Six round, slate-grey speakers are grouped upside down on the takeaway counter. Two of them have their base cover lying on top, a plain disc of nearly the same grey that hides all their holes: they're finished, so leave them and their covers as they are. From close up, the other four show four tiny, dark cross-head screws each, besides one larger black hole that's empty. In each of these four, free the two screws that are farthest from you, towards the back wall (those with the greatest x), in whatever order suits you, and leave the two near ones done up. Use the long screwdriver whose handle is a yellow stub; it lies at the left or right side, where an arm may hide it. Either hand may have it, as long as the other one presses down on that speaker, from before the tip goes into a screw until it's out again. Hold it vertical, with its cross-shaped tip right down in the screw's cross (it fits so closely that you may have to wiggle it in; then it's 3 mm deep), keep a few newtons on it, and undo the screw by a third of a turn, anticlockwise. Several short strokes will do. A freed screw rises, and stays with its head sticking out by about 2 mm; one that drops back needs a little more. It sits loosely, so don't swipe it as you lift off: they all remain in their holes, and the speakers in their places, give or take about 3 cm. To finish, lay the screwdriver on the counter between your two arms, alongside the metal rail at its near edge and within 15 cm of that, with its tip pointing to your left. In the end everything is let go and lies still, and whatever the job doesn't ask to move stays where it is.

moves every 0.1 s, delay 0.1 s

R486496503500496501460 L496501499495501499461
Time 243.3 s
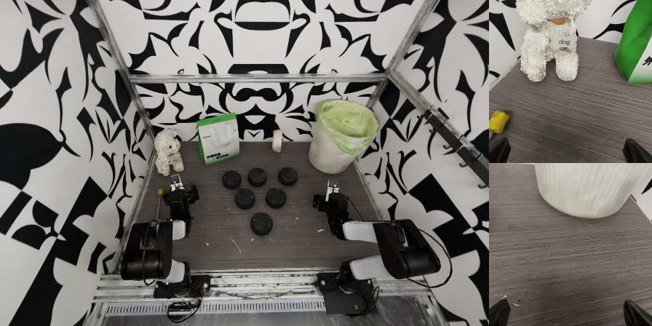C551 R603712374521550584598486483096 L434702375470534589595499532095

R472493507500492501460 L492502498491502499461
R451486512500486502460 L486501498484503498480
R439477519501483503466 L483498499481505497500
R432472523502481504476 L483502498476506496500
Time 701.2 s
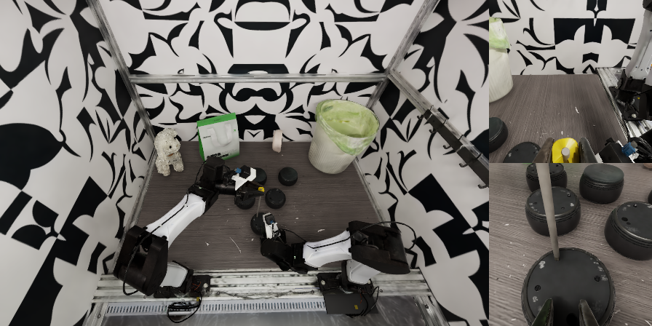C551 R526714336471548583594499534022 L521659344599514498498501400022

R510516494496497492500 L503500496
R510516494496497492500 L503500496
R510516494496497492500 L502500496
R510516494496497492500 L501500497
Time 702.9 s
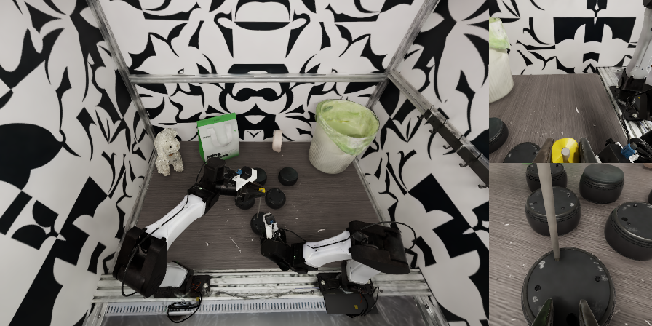C551 R526714336471548583594499534022 L522659343599514499499502400022

R510516494496497492500 L497515515497472504490
R510516494496497492500 L496516517496467505490
R510516494496497492500 L494518521494464505490
R510516494496497492500 L492519523493463506490
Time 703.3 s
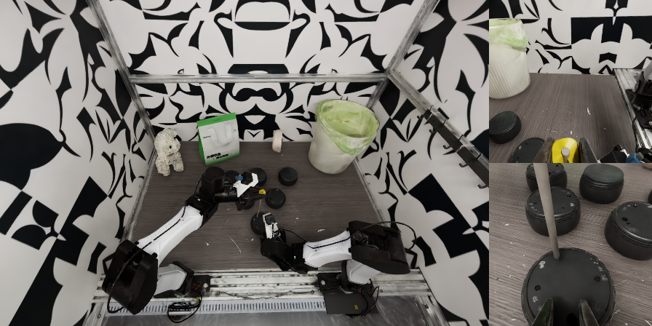C551 R526714336471548583594499534022 L522659342597514521520505402022

R510516494496497492500 L490520523493462506490
R510516495496497492500 L488522523493462506490
R510516495496497492500 L485522522493461506490
R510516494496497492500 L483522522493461506490
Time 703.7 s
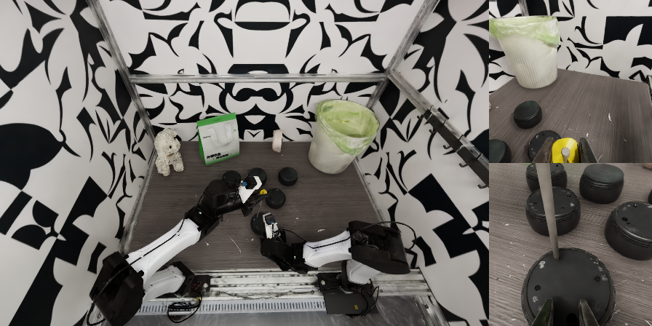C551 R526714336471548583594499534022 L523659342587515547547506412022

R509516494496497492500 L482522521494461506490
R509516494496497492500 L481521520495461506490
R510516494496497492500 L480520518495461506490
R510516494496497492500 L479519517496460506490
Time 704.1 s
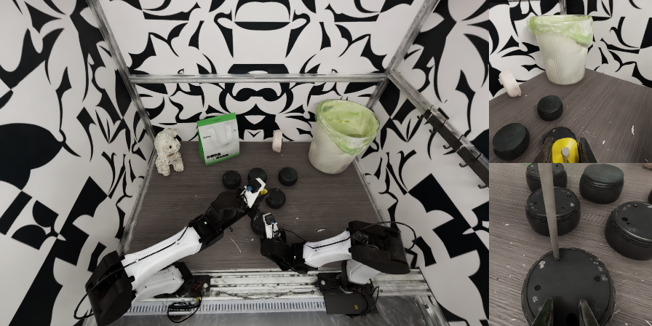C551 R526714336471548583594499534022 L523658343570514570570506428022

R510516494496497492500 L480518516496461505490
R510516494496497492500 L482517515497463505490
R510516494496497492500 L486517512496469506490
R510516494496497492500 L491517508496476506490
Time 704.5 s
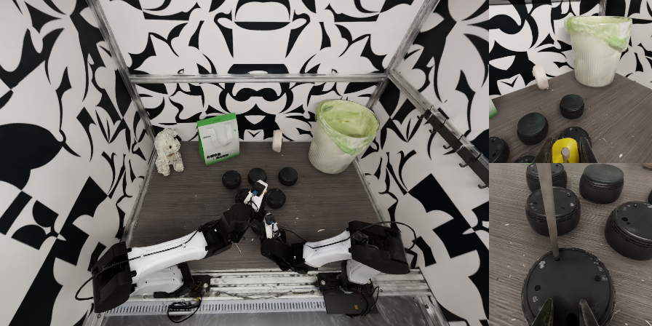C551 R526714336471548583594499534022 L523658344548513587587505451022

R510516494496497492500 L492513508497483505490
R510516494496497492500 L492509507498488503490
R510516494496497492500 L492506507498491502490
R510516494496497492500 L494503507499493502490
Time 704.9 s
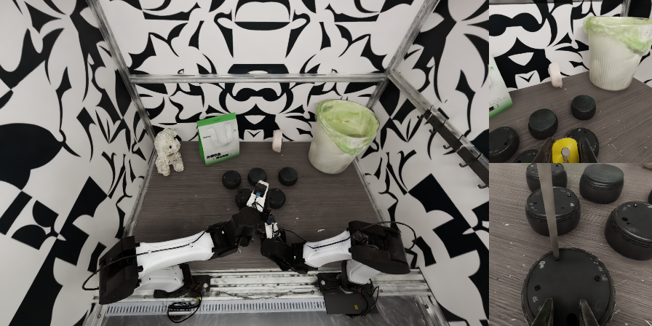C551 R526714336471548583594499534022 L522658344539513591592504460022

R510516494496497492500 L494456506502494494490
R510516494496497492500 L493410506506494486490
R510516494496497492500 L494440506504494492490
R510516495496497492500 L493490504500495500490
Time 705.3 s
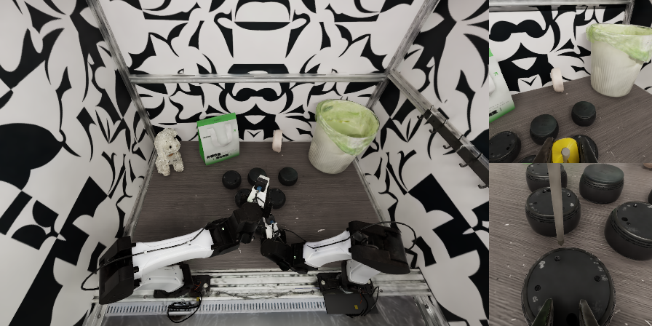C551 R526714336471548583594499534022 L523642345539506592592497462022

R510516495496497492500 L493522503497496508490
R510516494496497492500 L498518504496497510490
R509516494496497492500 L498499504498497504490
R509516494496497492500 L497489504500497500490
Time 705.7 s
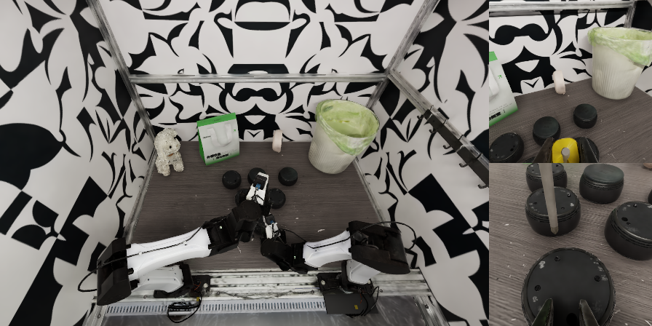C551 R526714336471548583594499534022 L521649345537514592592504462022

R510516494496497492500 L498487504501497498490
R510516494496497492500 L498486505501497497490
R510516494496497492500 L498486505502497497490
R510516494496497492500 L498485505502497497490
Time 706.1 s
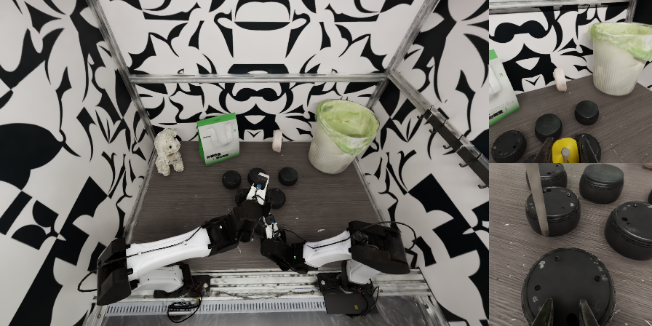C551 R526714336471548583594499534022 L521649345537514592592504462022

R510516494496497492500 L498487504502497497490
R510516494496497492500 L498492504501497498490
R510516494496497492500 L499497503
R510516494496497492500 L500500502
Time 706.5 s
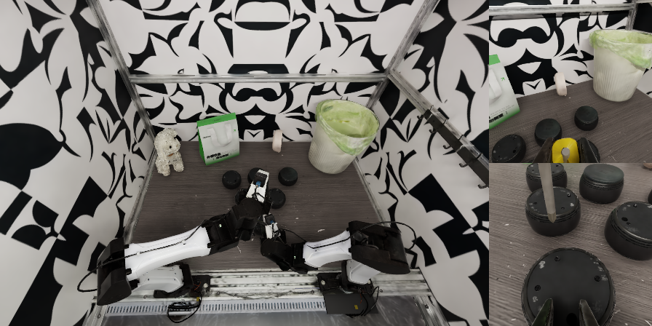C551 R526714336471548583594499534022 L521645346536512593593503464022

R510516494496497492500
R510516494496497492500
R510516494496497492500
R510516494496497492500
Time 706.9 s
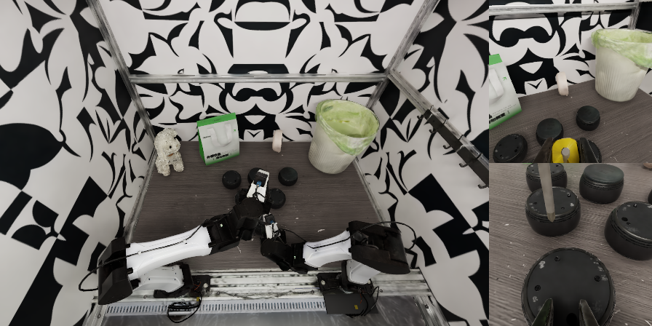C551 R526714336471548583594499534022 L521646346535512593593503465022

R502503498499498498500 L500492503499502501490
R494490501501500505500 L500485507498503503490
R492487502502500506500 L501485507498504504490
R490478503503500508500 L505491505495510510490
R486467503504500511500 L511501500492516517490
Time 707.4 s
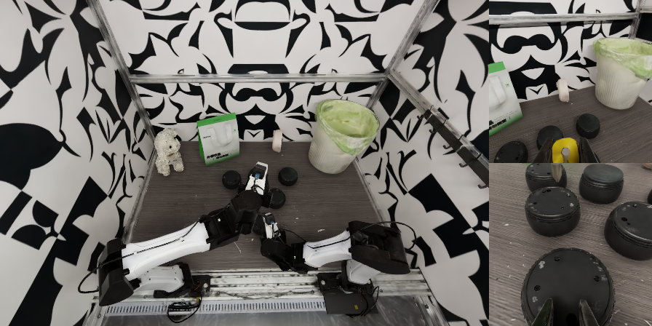C551 R526714336471548583594499533022 L520637348536511593593501464022

R490456502503500511500 L515509496490520521490
R494445501503500512500 L518515491490522523490
R506445505503501512500 L517525487490522523490
R519454509503503511500 L516530485490520522490
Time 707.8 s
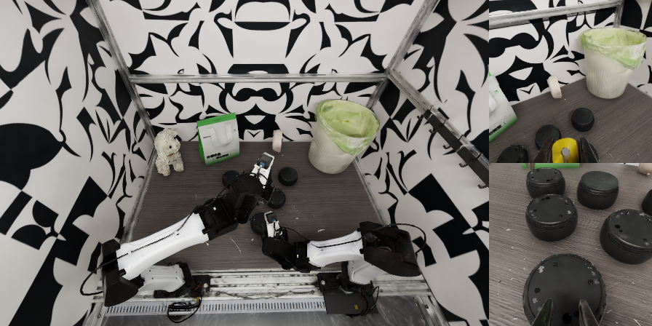C551 R528705336470547583594501533022 L524634348547523585586510450022

R527467511502503508500 L513530485491518520490
R535479513501504506500 L512527485491517518490
R535484514500503505500 L511524485492516517490
R533484514500502506500 L510523485492515516490
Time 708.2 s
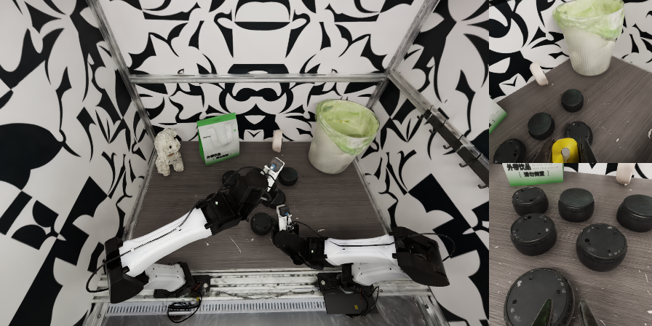C551 R540700340476547585596502526022 L529640345555538575575517436022

R531484514501501506500 L509525485492514516490
R530484513502500506500 L509526485492514517490
R529485513502500506500 L509526485492514517490
R529485514502500505500 L510527484492514517490
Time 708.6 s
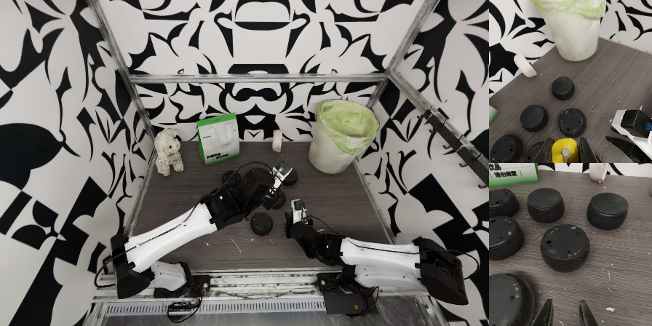C551 R555700345482548586598502519022 L532644342557549566565522428022

R529485515503500505500 L509528483491513517490
R529485515503499505500 L509528482491513517490
R528485515504498504500 L509529481491513517490
R527484515505497503500 L509530479491513518490
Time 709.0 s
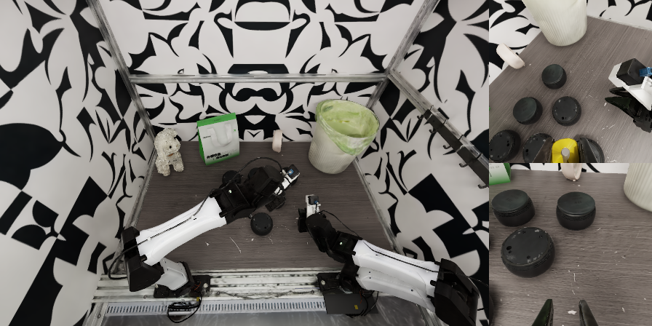C551 R570700350489550586599502511022 L535650340555561557556524421022

R526484516505497503500 L508530479490513518490
R527484516505496502500 L507532479490512518490
R526483517506496502500 L505533480490512518490
R525482517507495501500 L505533479490511518490
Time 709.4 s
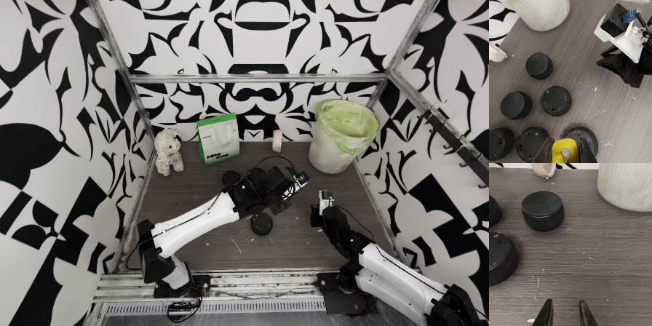C551 R584700354497553585600500504022 L540656337550572547545525414022

R510481513508493502500 L501526482492509514490
R511479514509493501500 L501526482492509514490
R516478517509494501500 L500528481491509515490
R528478520509497500500 L503530480490510517490
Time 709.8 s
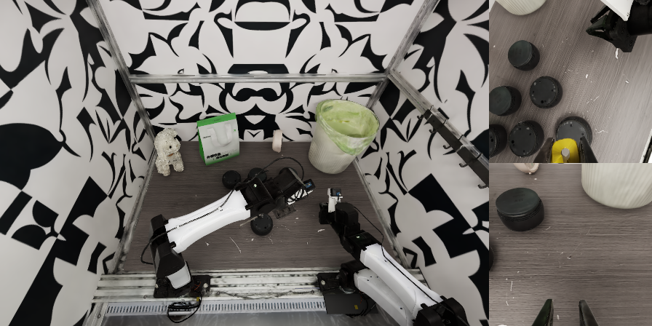C551 R594702356499556583600500501022 L542662334545580540538524411022

R516475519511495500500 L500527482492508514490
R513470522513493499500 L498533479490509517490
R517463526515493499500 L498537476489510520490
R517459527517495499500 L499532479490509518490
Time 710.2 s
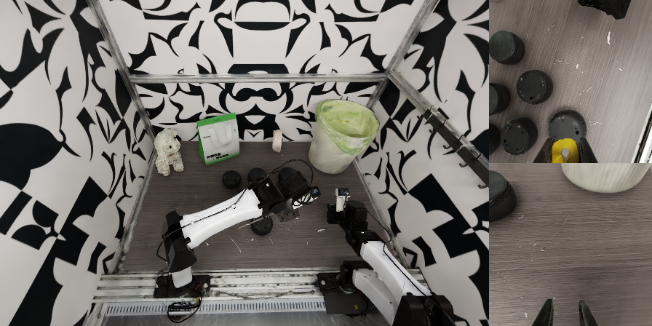C551 R604707356502563578600499497022 L545668332537587533530522407022

R505456526518494498500 L497540476489509520490
R493454524519492497500 L493544473487510522490
R493455522519493498500 L492534477489508518490
R494456521518494498500 L492537474489509519490
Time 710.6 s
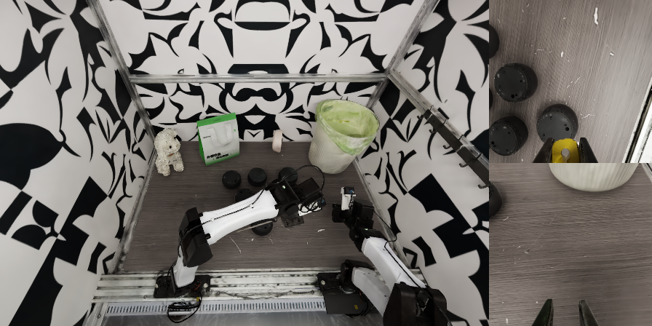C551 R607707357503563578600500497022 L548679327525594523521518404022

R495457521518494498500 L489540472488509521490
R496460519517496498500 L490534474489508518490
R498470515514497498500 L489539473488508519490
R499481509509499499500 L486542472488508520490
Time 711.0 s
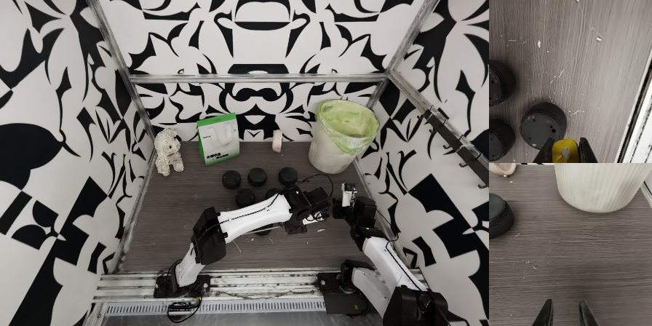C551 R606699362499553585600499501022 L549689323513598516513514402022

R500490506505499499500 L486539473489508519490
R500494503 L486543473489508518490
R500497502 L485544474490507516490
L485547475490507516490
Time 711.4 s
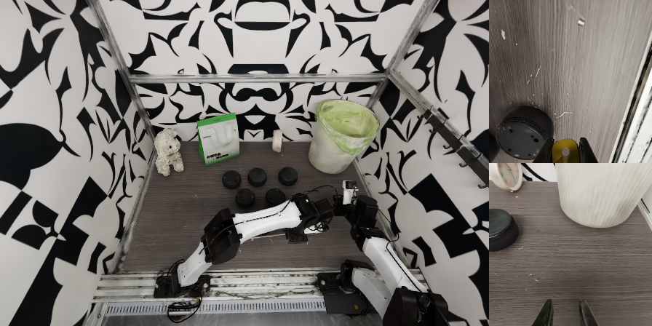C551 R605696363499549587600498502022 L550699318503600509507509401022

L484551479492505514490
R501502499 L485551483493504511490
R501502499 L484545487494503509490
R501502499 L487531490495503507490
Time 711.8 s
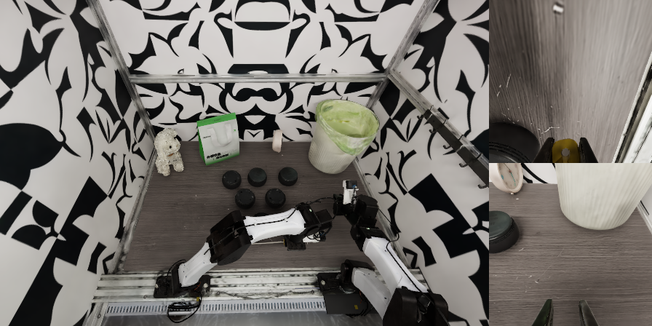C551 R605696363499549587600498502022 L549712315497600506504506400022

R501502499 L487526490495502507490
R501502499 L484525489494502508490
R501502499 L480525488494502509490
R501502499 L478525488494502510490
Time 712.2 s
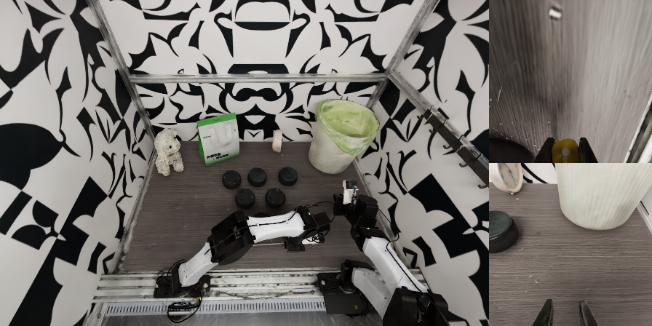C551 R605696363499549587600498503022 L550716315498600507504507400022

L479524488494502510490
R500502499 L480521488494502509490
R500502499 L480521488494502509490
L479521488494502510490
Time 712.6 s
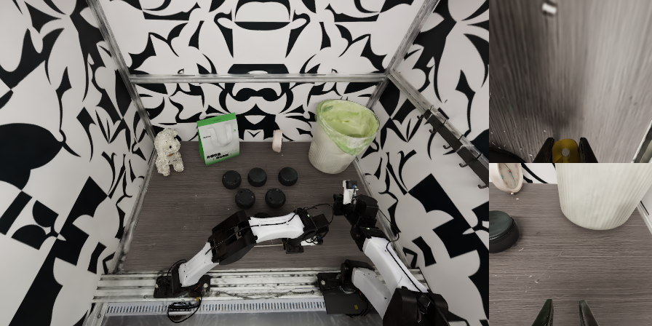C551 R605696363499549587600498503022 L550719315498600507503507400022

R500502499 L479519488494502510490
L479519488494502510490
L478520488494502510490
L479519488494502510490
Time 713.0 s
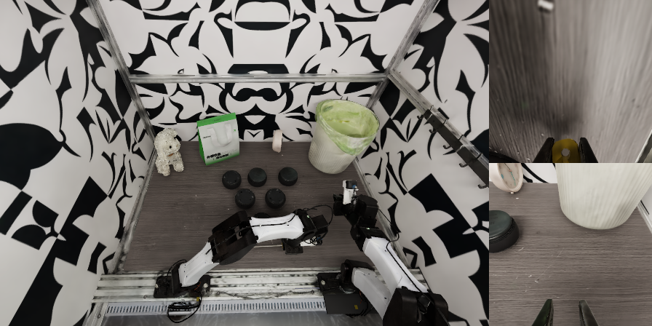C551 R605696363499549587600498503022 L549720315497600506503506400022

L480518488494502509490
L481516489494502509490
L481515489494502509490
L482515489494502508490
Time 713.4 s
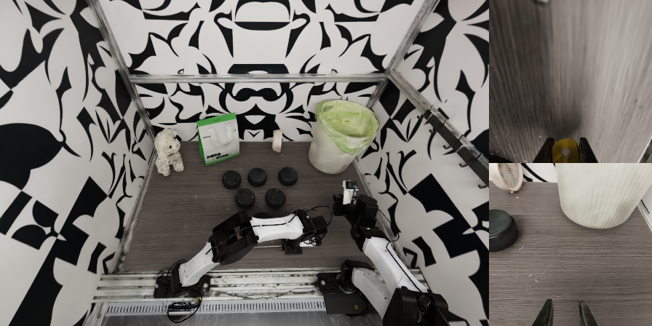C551 R605696363499549587600498503022 L549721315496600506503506400022

L482514489494502508490
L483512490495502508490
L488507492496501506490
L492502495498500503490
